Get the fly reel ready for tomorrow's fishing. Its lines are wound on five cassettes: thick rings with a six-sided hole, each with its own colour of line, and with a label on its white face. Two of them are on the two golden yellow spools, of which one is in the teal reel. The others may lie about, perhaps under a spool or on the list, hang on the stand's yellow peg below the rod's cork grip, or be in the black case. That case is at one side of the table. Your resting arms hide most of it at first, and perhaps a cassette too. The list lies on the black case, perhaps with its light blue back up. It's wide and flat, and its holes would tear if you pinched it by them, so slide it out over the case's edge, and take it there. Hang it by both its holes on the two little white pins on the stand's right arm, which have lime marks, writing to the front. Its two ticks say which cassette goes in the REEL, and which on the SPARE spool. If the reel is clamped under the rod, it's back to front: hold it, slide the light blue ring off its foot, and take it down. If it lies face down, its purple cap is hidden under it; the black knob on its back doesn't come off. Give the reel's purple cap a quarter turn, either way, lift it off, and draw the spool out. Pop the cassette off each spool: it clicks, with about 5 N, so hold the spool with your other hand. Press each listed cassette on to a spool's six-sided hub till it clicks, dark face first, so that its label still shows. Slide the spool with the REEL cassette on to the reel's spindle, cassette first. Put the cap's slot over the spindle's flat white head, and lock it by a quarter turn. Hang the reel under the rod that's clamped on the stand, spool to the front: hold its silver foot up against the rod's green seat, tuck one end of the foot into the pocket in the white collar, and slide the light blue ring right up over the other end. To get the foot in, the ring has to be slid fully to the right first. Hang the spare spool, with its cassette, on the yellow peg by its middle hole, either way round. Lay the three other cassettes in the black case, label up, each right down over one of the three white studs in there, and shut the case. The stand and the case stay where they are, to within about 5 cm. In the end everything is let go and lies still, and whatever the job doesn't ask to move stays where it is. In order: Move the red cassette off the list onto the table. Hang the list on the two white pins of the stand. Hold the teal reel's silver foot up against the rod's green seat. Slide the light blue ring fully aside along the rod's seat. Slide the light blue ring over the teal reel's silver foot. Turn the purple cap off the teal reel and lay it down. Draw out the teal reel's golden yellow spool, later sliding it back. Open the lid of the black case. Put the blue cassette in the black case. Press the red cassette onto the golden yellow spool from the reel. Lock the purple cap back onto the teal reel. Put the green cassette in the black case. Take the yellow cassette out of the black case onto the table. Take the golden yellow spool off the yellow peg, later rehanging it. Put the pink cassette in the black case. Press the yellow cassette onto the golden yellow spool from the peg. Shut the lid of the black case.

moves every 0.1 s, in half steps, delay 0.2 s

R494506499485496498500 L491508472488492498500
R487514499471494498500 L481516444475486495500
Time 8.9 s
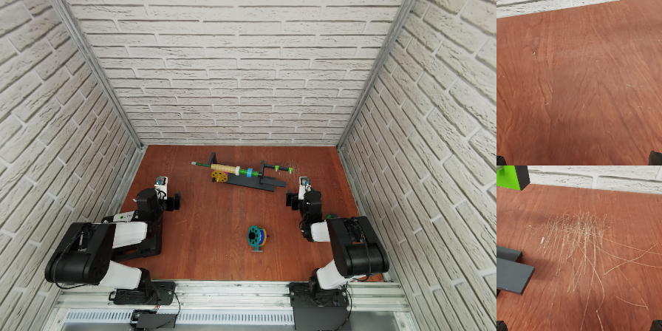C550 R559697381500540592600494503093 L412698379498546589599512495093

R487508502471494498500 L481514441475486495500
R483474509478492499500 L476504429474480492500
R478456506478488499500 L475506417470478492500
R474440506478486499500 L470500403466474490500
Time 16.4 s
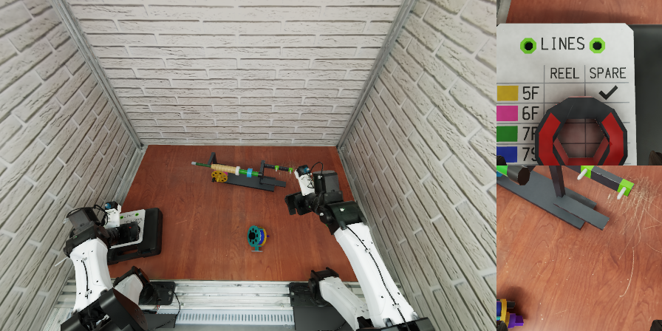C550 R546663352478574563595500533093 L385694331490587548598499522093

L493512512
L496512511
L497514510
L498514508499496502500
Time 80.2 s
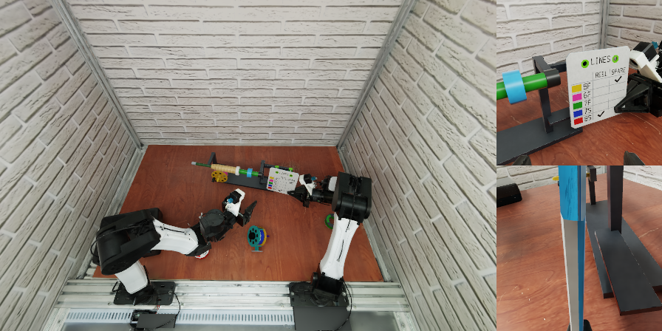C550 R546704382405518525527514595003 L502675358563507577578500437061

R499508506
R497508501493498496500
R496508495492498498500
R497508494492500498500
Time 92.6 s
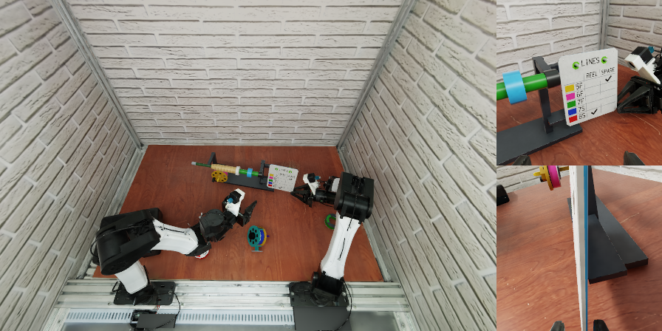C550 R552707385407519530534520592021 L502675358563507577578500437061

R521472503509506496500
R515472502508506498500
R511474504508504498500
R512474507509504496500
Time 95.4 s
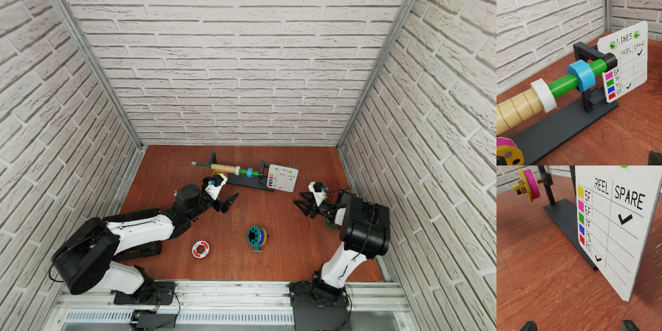C550 R554697369424525560564519574056 L480672370567525569569514429092

R464500470490508469500 L426506472483522513500
R464518475483504465500 L428504464482522511500
R468528480481502464500 L433498460484522507500
R471522486485500462500 L434494449485522503500
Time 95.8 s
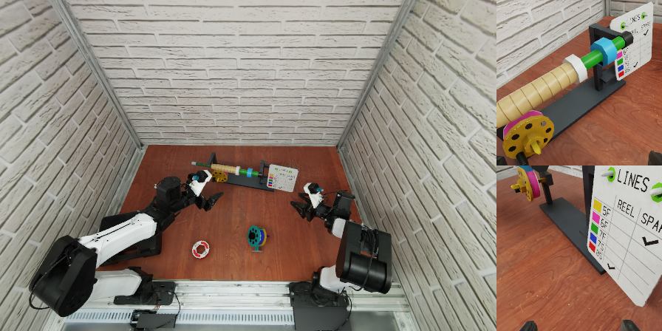C550 R549691365430535562568509573056 L465669368569532565564514425092

R475510495490500460500 L438492442484522500500
R476502498493500459500 L443488438483522497500
R478500499494500458500 L450484430485522494500
R478500499494500458500 L455480424485522489500
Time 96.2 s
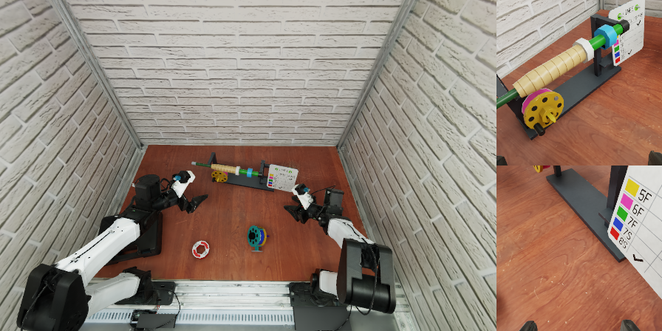C550 R542691362434550556566502575056 L453666363572534560561511421092

R479500500495502460500 L458474419487520486500
R480500498495502460500 L466468414489520482500
R481500496498502460500 L474464412491518479500
R482498499498502460500 L479460410493518475500
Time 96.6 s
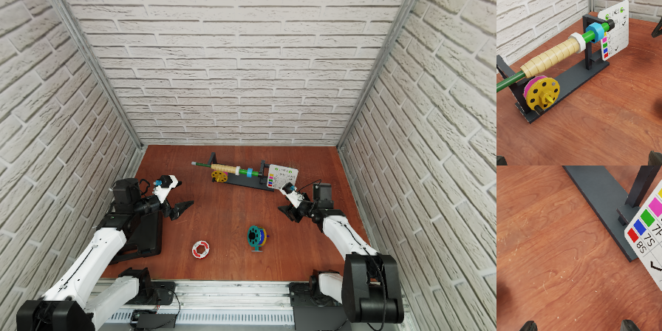C550 R536690360442563551562494578056 L443662354576532557558506419092

R480494498499500458500 L477454414499512477500
R479492497499500458500 L475448417505506475500
R485494498500502463500 L485452429506504478500
R482500495499502458500 L499466449503506483500
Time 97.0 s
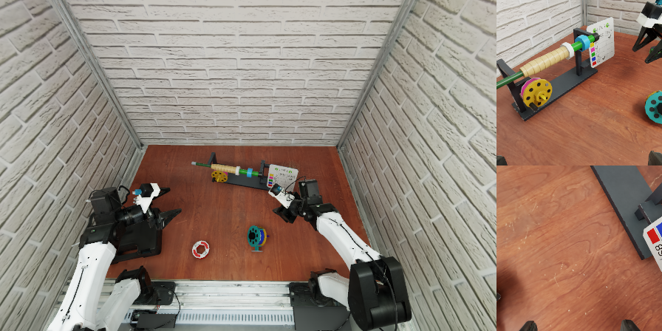C550 R529689357452575546556485582056 L436655343578524558559504419092

R478504490496502454500 L509482468496510486500
R469502485495500449500 L509492484492510489500
R473504483495500449500 L505494491493506492500
R479508477494502446500 L503494495495504493500
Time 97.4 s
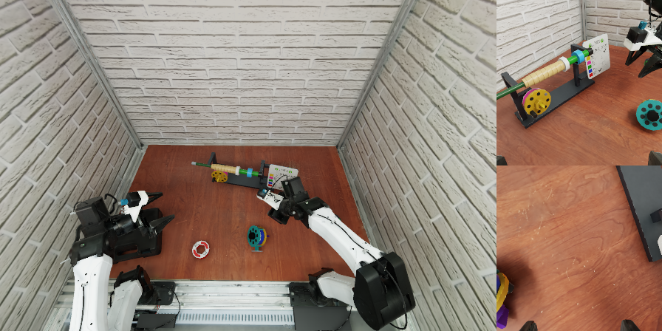C550 R523688353465584541545477586056 L436651337579518558558505419092

R481510473494504446500 L501492494496504495500
R483512470495502444500 L500494496496502495500
R484510468496502445500 L501496498
R487512463496502445500
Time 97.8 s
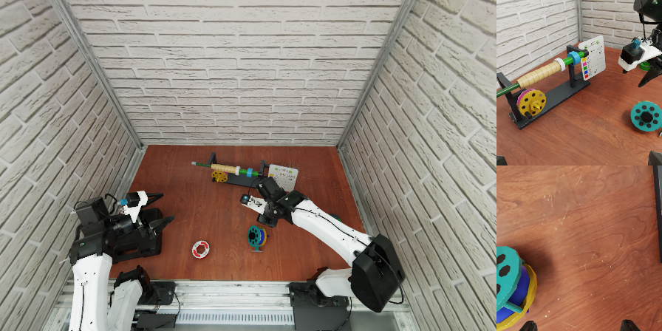C550 R515688347484593534532472590056 L436650336581518557557503418092

R488512461496502445500
R483514461498500446500
R480514461500498447500
R492510477503500463500
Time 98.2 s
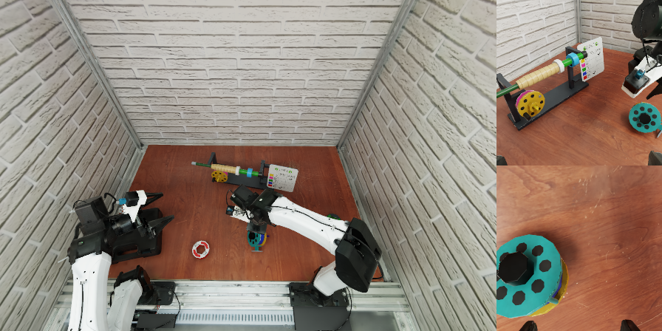C550 R509689339506596529519471594056 L436650336581517556557503418092

R496508479502500464500
R496506482504500465500
R487508483504498465500 L499504502
R490510485504498472500 L499504502
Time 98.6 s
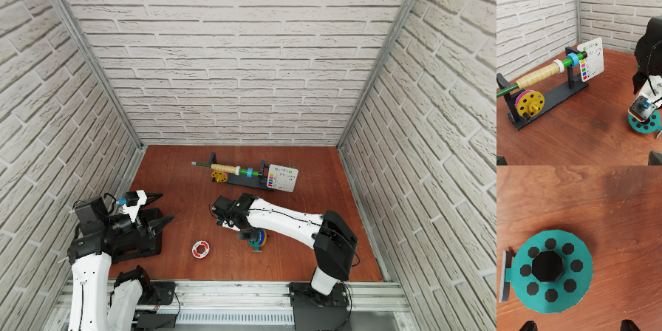C550 R506689334521594527511471595056 L436650336581517556557502418092

R499510490505500475500 L499504502
R501506494506500478500 L499504502
R494508494506498481500 L499504502
R492510493506498481500
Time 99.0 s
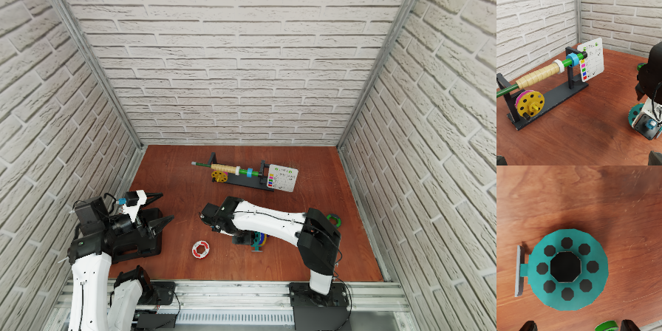C550 R503690331530592525506472596056 L436650336581517556557502418092

R492510493506498481500
R491510495506498481500
R494510494506496481500
R498508499505498482500
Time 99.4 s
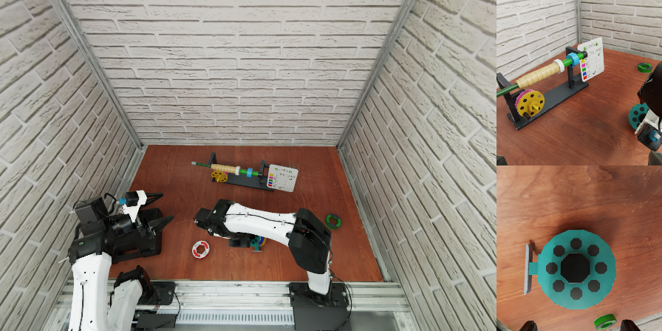C550 R501691328535590525503472596056 L436650336581517556557502418092

R503506502505498487500
R503506506508498491500
R505506507508498491500
R503508506508498491500
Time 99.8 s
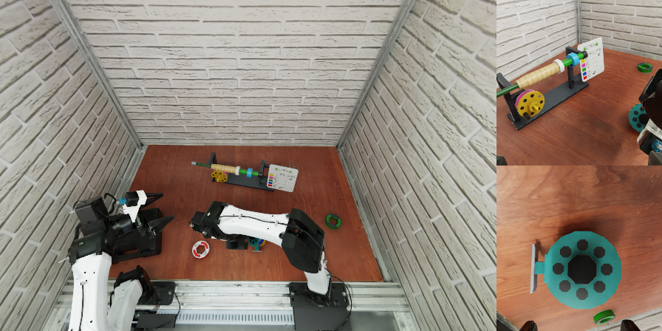C550 R500691327537589524502473596056 L436650336581517556557502418092

R503506506508498491500
R502508505507500492500
R502506505505500496500
R501502503
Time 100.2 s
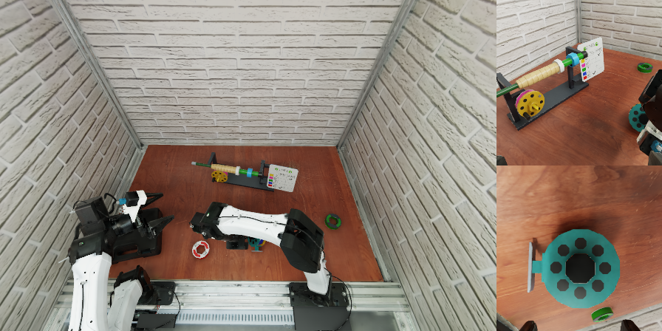C550 R501692328540588526500471596056 L436650336581517556557502418092

hold
hold
hold
hold
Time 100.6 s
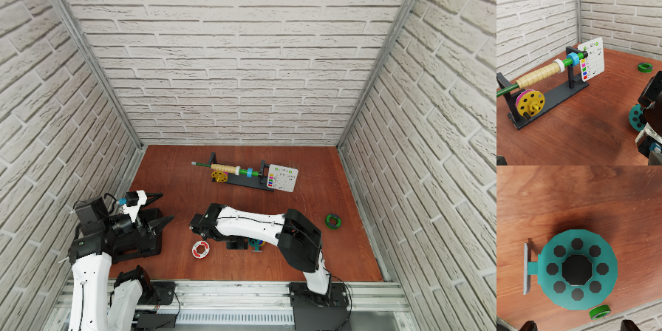C550 R501692328541587528500469595056 L436650336581517557557502418092

R494514506501498503500
R489528512503498506500
R493546517502498508500
R499558518502498505500
R502548517
R502540517
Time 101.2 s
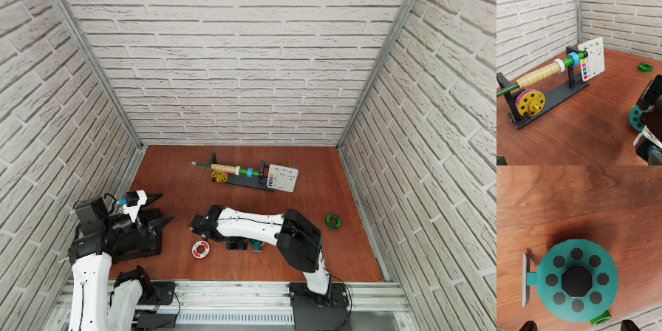C550 R500696329539587529500468595056 L436650336581517557557502418092

R506536517
R508530514
R508526514
R506522515500498500500
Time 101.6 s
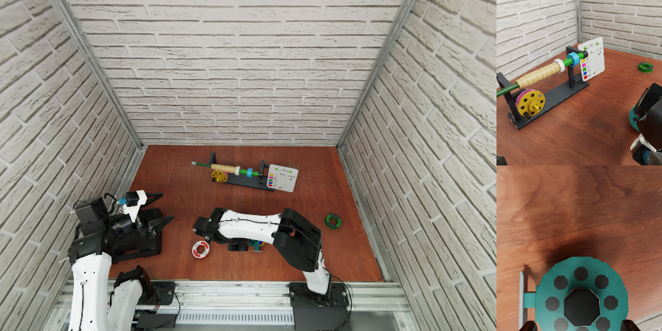C550 R501701330538588529500468595056 L436650336581517557557502418092

R508522514
R512524511
R516526509
R518526508497500496500
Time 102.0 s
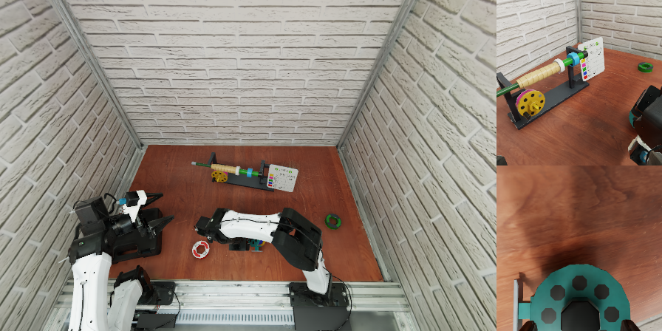C550 R502703331538588530500468595056 L436650336581517557557502418092

R514520508
R508514509
R508512507
R508512507
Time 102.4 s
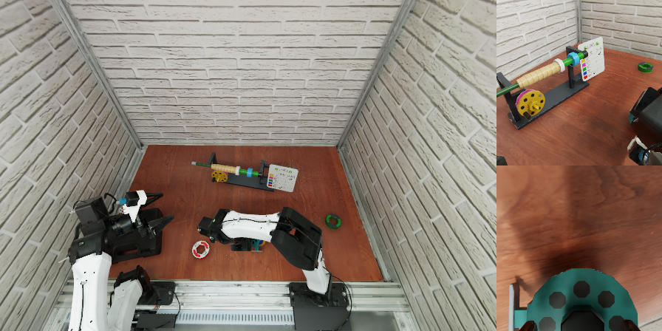C550 R503705331539587529500468595056 L436650336581517557557502418092

R509512505
R509512505
R507508504
R503504504
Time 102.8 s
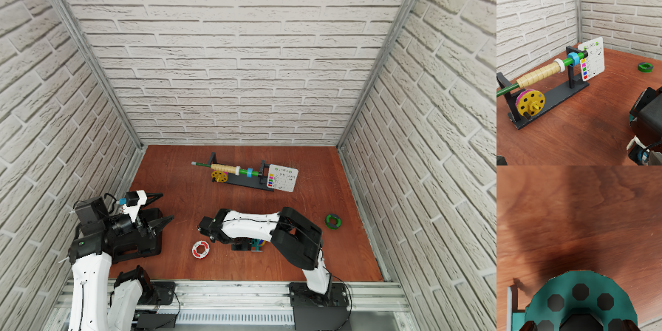C550 R504705332539587529500468595056 L436650336581517557557502418092

hold
hold
R501502498500500500492
R501500498500500500492
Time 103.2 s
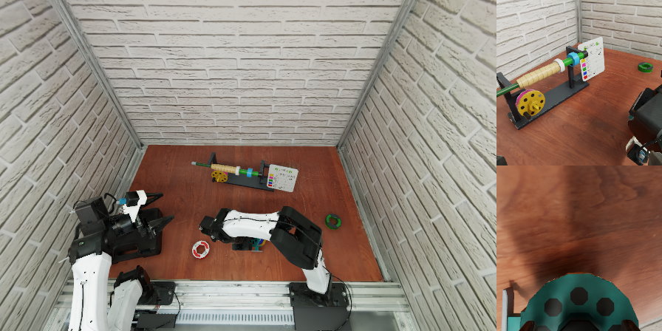C550 R504706332539587529499469595056 L436650336581517557557502418092

R501500498500500500484
R498498499500502500484
R498498499500502500484
R498498499500500500484
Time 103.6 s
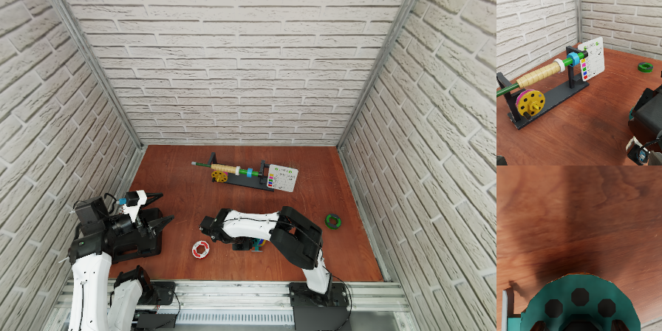C550 R504706332539587529499469595036 L436650336581517557557502418092

R500498500500500500484
R500498500500500500484
R500498500500500500492
R498498499500500500492
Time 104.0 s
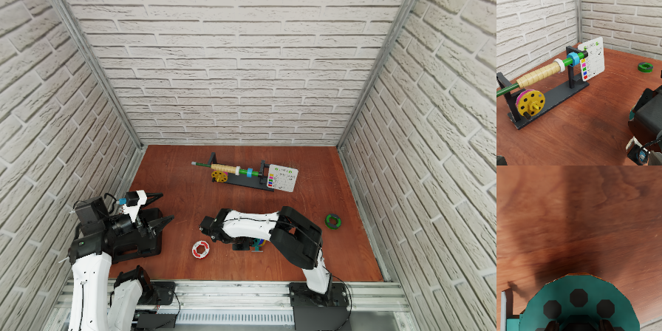C550 R504706332539587529499469595028 L436650336581517557557502418092

R498498499500500500492
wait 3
L513490510504496500500
L525480521508492498500
L553474516514496496500
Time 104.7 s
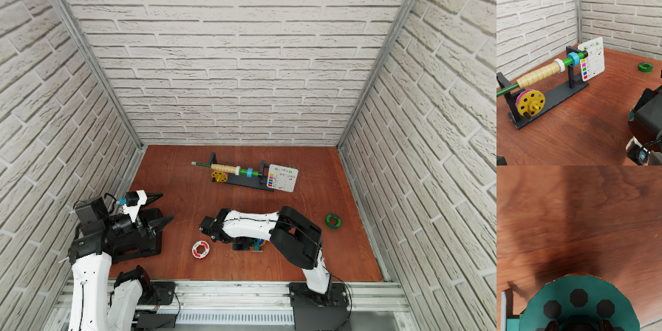C550 R504706332539587529499469595028 L436651337580517557557501418092

L561464514518496496500
L558462515519496495500
L528468523515490494500
L519476522512488495500
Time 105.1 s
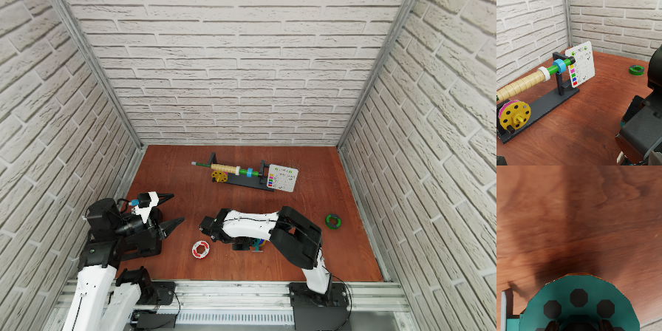C550 R504706332539587529499469595028 L448650335585515551551505414092

L521478516511492497500
L527482509511498497500
L524484507510498499500
L517486510510496499500
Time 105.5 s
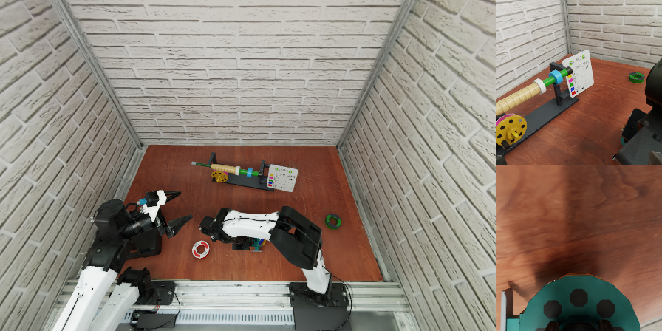C550 R504706332539587529499469595028 L453648336585512552551506414092

L516486509508496498500
L514486508508498498500
L514486508508498498500
L515486506508498498500
